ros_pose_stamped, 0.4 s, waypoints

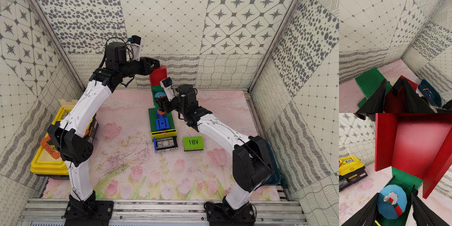R 435 -2 277, 69 65 -31, 68 -73 0, 65. L 512 32 408, 66 -70 -26, -59 -70 39, 35. Camera -120 -50 883, 60 2 -80, 2 -100 0
right_pose: {position: {x: 0.4353, y: -0.0020, z: 0.2773}, orientation: {x: -0.754, y: -0.297, z: -0.545, w: 0.214}}
right_gripper: {position: 0.0645}
left_pose: {position: {x: 0.5119, y: 0.0321, z: 0.4084}, orientation: {x: 0.778, y: -0.158, z: 0.497, w: 0.350}}
left_gripper: {position: 0.0354}

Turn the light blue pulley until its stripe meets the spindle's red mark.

right_pose: {position: {x: 0.4352, y: -0.0010, z: 0.2791}, orientation: {x: -0.754, y: -0.299, z: -0.544, w: 0.214}}
right_gripper: {position: 0.0698}
left_gripper: {position: 0.0346}
